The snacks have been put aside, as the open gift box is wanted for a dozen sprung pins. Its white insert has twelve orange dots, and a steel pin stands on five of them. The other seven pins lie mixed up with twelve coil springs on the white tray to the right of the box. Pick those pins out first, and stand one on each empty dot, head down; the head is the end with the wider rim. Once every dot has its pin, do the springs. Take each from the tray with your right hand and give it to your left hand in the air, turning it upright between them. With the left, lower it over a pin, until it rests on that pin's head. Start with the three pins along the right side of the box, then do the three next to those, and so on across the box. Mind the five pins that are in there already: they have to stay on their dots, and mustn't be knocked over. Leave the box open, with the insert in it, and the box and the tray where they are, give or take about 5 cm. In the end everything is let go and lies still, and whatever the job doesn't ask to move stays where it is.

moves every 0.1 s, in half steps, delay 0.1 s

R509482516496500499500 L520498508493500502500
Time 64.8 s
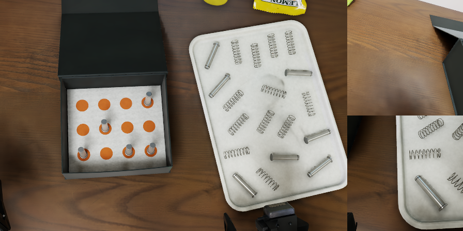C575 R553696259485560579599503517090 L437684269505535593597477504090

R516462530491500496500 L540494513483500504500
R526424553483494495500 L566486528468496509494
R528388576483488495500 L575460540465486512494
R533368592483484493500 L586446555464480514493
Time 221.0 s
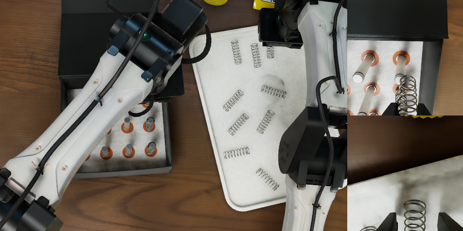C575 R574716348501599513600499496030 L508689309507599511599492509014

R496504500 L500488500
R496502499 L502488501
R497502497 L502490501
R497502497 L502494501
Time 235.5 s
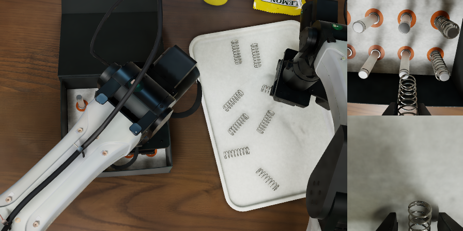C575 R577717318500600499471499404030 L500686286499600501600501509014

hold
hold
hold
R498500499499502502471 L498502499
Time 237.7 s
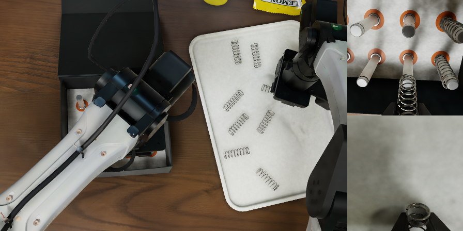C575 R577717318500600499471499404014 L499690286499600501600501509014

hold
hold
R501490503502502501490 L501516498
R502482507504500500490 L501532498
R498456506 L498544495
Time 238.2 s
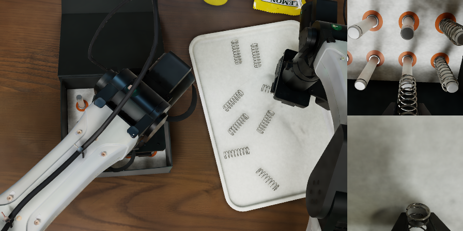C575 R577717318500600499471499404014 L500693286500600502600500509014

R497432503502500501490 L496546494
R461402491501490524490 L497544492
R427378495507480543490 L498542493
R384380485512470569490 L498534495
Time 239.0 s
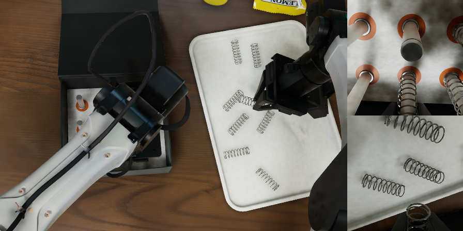C575 R553699305454587484496480402014 L499702286500600502600500509014

R322398454526468609490 L500512496497500503514
R340406463528476593490 L501510496497500501511
R358414474528484576490 L501510496
R393428488525494551490 L501486496
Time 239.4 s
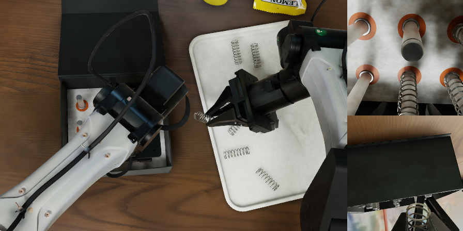C575 R529692296423561479518488402014 L499702285500600502600500509026

R422440495517500533490 L501462498
R454450501511502521490 L507426503501500496500
R473458502505504515490 L518398515507498488500
R483464504504504512490 L541372533512492453509
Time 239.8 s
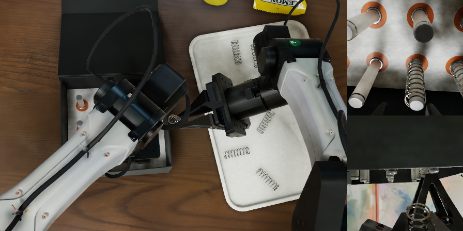C575 R521689295418554481520496402014 L498696284498600499600502509026

R486466503505504510490 L559352547514484420509
R486466503505502509490 L565346549513484411509
R488466504507502509490 L569352538507488417505
R490470505506502507490 L570414519500496444500
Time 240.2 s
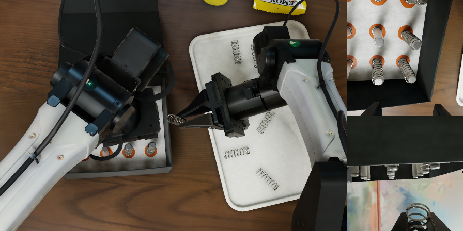C575 R520687295417552482519496402014 L505676293535593509592464516039

R492478503504500506490 L565468510496500466500
R495490502 L552504505496500483500
R497496503 L545526507497500492500
L538540502495500496500
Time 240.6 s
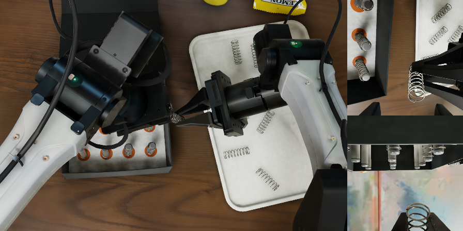C575 R519684295415550483519498402014 L512672296547587511586451516039

L534546496492500499500
L520538493491500501500
L516528493493500502500
L512518492493502502500
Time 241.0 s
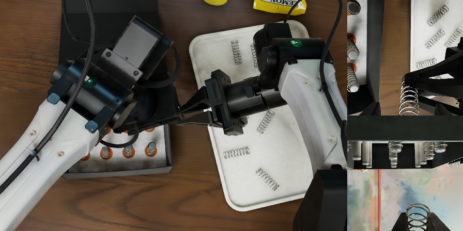C575 R519684296415550483519499402014 L515676296548587511585451517039

L512516492495502502500
R502504501 L514516492
R502504501 L511516494
R502504501 L509512495
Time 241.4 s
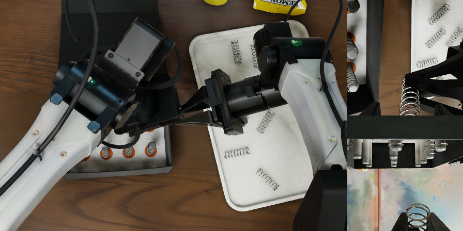C575 R519684296415550483519499402014 L516677296547588509586452517039

R503506499 L504504500
R503506499
R503506499 L503496499
R503506499 L504496501
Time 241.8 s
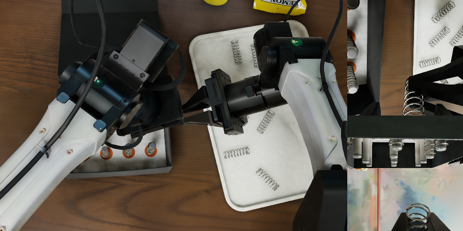C575 R519684296415550483519499402014 L516679295547588508586453517039

R503506499 L504496501
R503506499 L502494501
R501504498 L501494503
R501504498 L501494503
R501504498 L501496503
R501504498
R501504498
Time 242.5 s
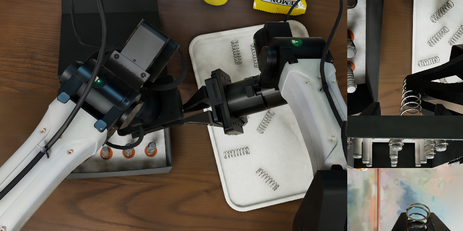C575 R519684296415550483519500402014 L516678295547588508586452517039

R501504498 L500500500501500498461
R501504498 L500500500501500498461
R501504498 L498500499500500500486
R503504499 L497502501500498500487
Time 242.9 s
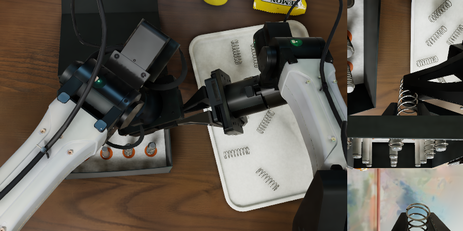C575 R519684296415550483519499402014 L517678295548587508586451517014

R503504499 L497502501500498500487
R501504498 L497502501500500500487
R501504498498500499518
R503504499498500499517
R522492504501500498513
R538478508
R579484524524490482500 L484504502499502519490
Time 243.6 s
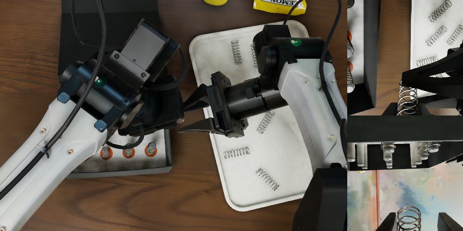C575 R521683294415549480519493402030 L517678295549587508585451517014

R610496537548480465500 L467508507500504539490
R625524536565462444500 L448510523503510563490
R628544531569450428500 L439512534507518580490
R629552527567438417500 L440522539511520566490
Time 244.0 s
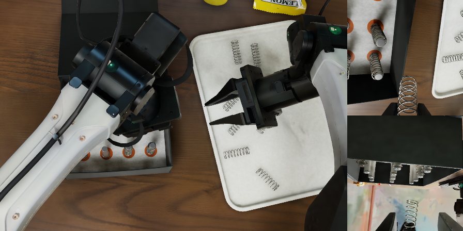C575 R537687299430570484532510406030 L509679294522598498596479518014

R637546528565432411500 L441530541513518548490
R644536526559428409500 L448526529509512532490
R646528523551428408500 L462522521505508519490
R625530515536438420500 L473516515504504512490
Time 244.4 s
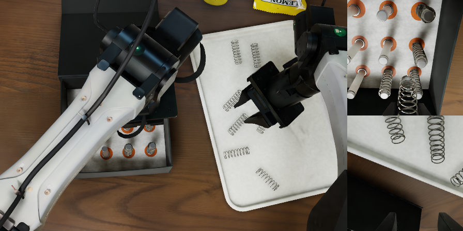C575 R555698303469595491567515427030 L504683297504600501599496510014

R605532511524448432500 L477514510500502511490
R569524505514466454500 L482512508499502508490
R542512503511478472500 L484510507500502506490
R523494507508488484500 L484510507500502506490
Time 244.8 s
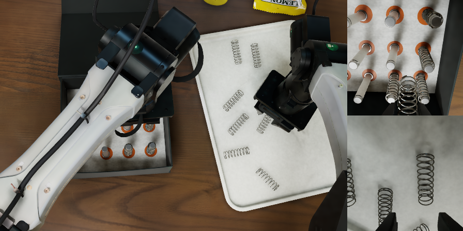C575 R567707303495600495582501443030 L503684298502600502600497509014

R514484508508494490500 L484510507500500506490
R509478510509496493500 L488510504
R506478511509496495500 L491510501
R506478511509498495500 L494508498
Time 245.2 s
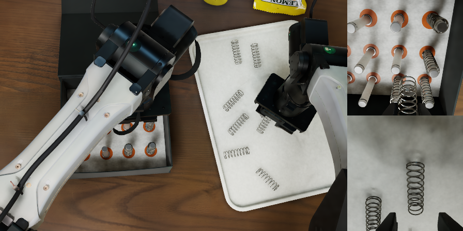C575 R568708303498600494583499444030 L501684299501600502600499509014

R506478511509498495500 L498504499
R505478510510498497500
R502480511510498497500
R502484507507498498500
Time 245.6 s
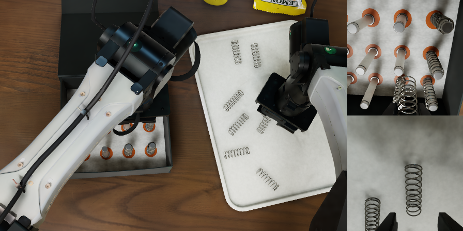C575 R569706304499600497584499445030 L501685298499600501600500509014

R499494502
hold
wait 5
R502522505 L499500502
R506542511 L497502501
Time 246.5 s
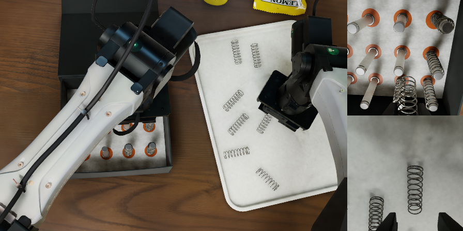C575 R569706305500600500584500446030 L501685298499600501600500509014

R506558507 L494504500
R506572496491500501500 L493508497
R505572487487500501500 L491508494
R504564484487500501500 L491504494
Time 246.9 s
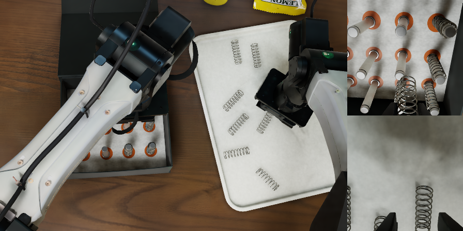C575 R569711307500600503584501446030 L500687299499600501600501510014

R504544489489502502500 L495498496
R504534489489502502500 L495494496
R504532491490502503500 L498492495
R504530491491502501500 L498490495
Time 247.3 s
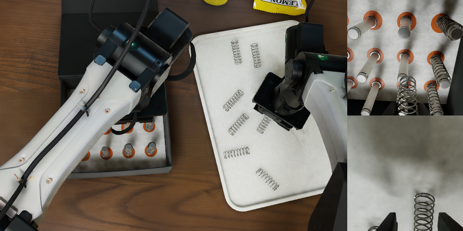C575 R569713307500600502585501447030 L500688299499600500600501510014

R504530491491502501500 L498490495
R504528491491502501500 L498490495
R504524491491502501500 L498488495
R504512495 L499484497
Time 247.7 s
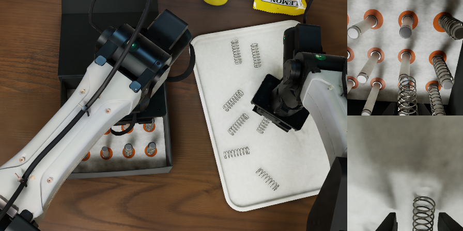C575 R569716306500600499584500447030 L499689298498600500600502509014

R503504499 L500484500
L502492501
L500498500
R501498503
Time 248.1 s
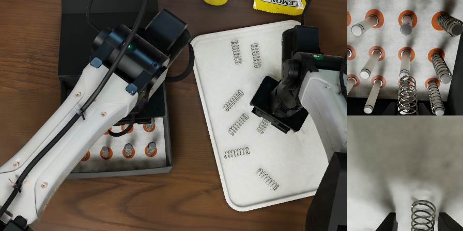C575 R569717306500600498584499447030 L499687298499600501600500509014

R500498504
R500498504
R500498504
R502496505
R501498503
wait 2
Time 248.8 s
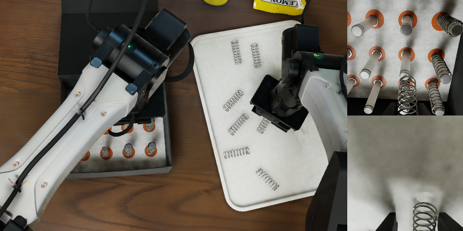C575 R569717306500600498584499447030 L499687298500600501600500509014

hold
R501498498500500500471 L498504499
R500498500500500500471 L496508499
R500498500500500500487 L495508496
R500498500502500501488 L497508497
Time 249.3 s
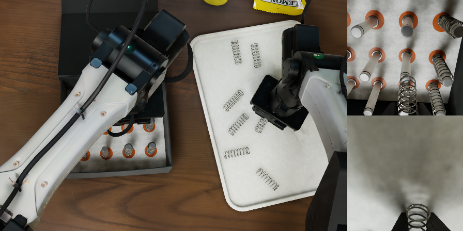C575 R569717306500600498584499446014 L499688298499600501600501509014

R500498500502500501488 L499506497
L499508497
L499508497
L501508498
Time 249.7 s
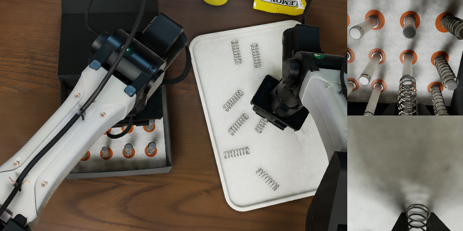C575 R569717306500600498584499446014 L498690298499600501600500509014

L501508498
L501508498
L499504497
hold
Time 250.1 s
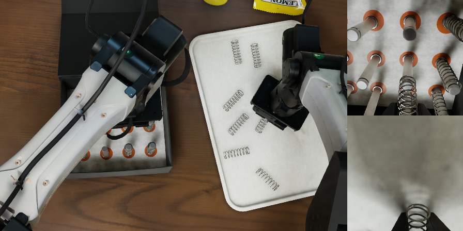C575 R569717306500600498584499446014 L498692298499600501600501509014

hold
hold
hold
hold
hold
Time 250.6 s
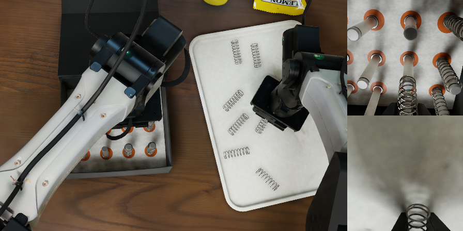C575 R569717306500600498584499446014 L498691298499600501600500509014

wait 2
R500490504503500499490 L501516498
R502482507504500500490 L501530498
R500458506 L500542496
R499436504502500501490 L500546496
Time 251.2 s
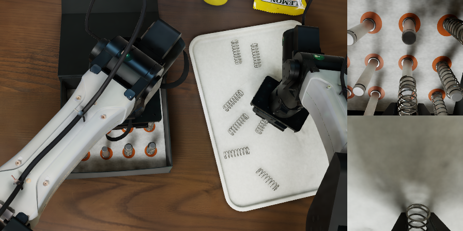C575 R569716305500600497584499446014 L498695298500600502600500509014

R468410505498518523490 L500542494
R437392512497534542490 L500540494
R401398511490556563490 L500532494
R375410507483568577490 L500526494
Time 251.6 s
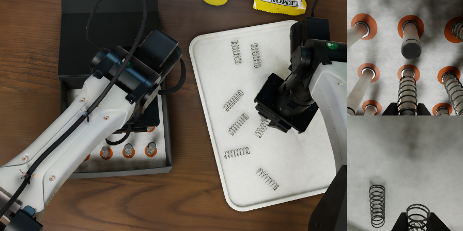C575 R563703301484598489577505436014 L498701298500600502600500509014

R360418501468574586490 L501518496
R353418498456574590490 L501512496
R352418500446570588490 L501510496497500501514
R352424500438564587490 L501510496497500501514
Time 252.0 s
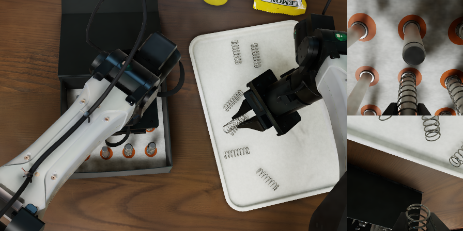C575 R543692297442580484544514411014 L498702298500600502600500509015

R362442502444548572490 L501508496497500501511
R368458498451534560490 L503506497
R397478494463522539490 L501484496
R424488496475514525490 L501460498
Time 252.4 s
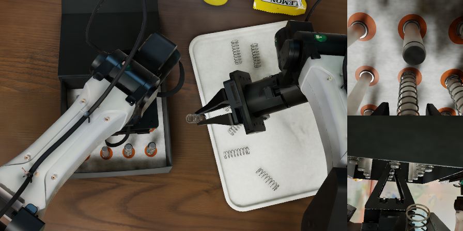C575 R525685296418555483523505403014 L498702297500600502600500509026

R455492500482510514490 L508426501501500496500
R473490498488506508490 L517398511506500490500
R482490502493504506490 L540374503509492454509
R485490500496500505490 L562356496514486420509
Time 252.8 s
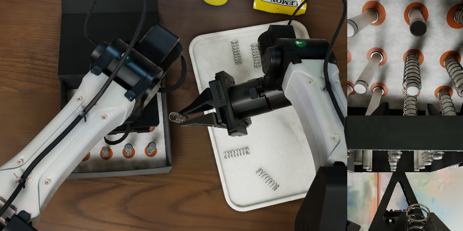C575 R521685296415551483519499402014 L499691296503600501600497509030

R485490500 L568352486511484412509
R485490500 L567366466498486422505
R489492502 L566442470489494451500
R492494503 L558506478484496474500
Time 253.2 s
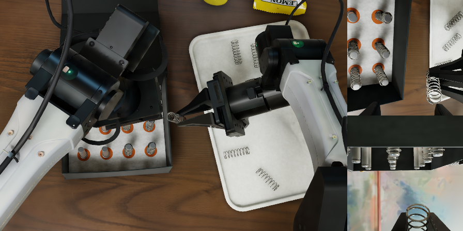C575 R519685295415549482519498402014 L508668297545588514588454513039

R498496506 L546546486484498492500
R499498504 L540558490488498497500
L537562493489500502500
L531564493488500504500
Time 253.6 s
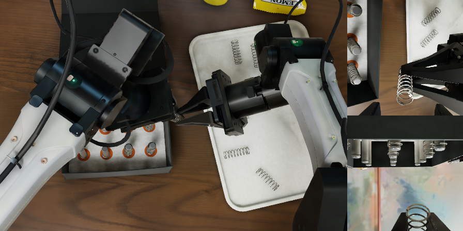C575 R519684296414549483519499402014 L513671296549586513585449515039

L522552494488500504500
L514540491490500505500
L512530492490500503500
L512528492492500503500
